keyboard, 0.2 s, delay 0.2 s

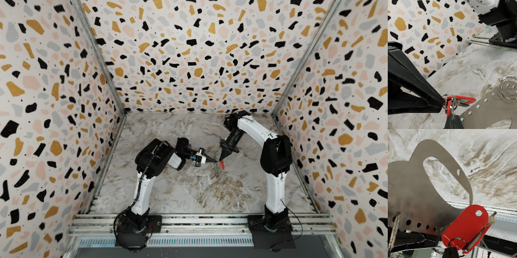R 160 729 418, -45 74 -50, 88 29 -37, 2. L 124 744 410, 95 0 -31, -25 57 -79, 2. Camera 874, 2 76 64, 100 -3 0

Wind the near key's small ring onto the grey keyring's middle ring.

R> r2 i5 e2 l2 x2 L> d1 r1 x2
